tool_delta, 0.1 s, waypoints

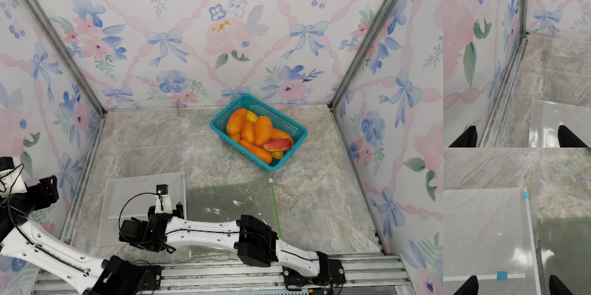R -183 807 287, -2 66 75, 100 -3 5, 60. L -504 599 279, -24 53 81, 96 -1 28, 75. Camera 918, -1 84 55, 100 1 0

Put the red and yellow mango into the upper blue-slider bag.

R509501492501500503501 L501501499499500500501
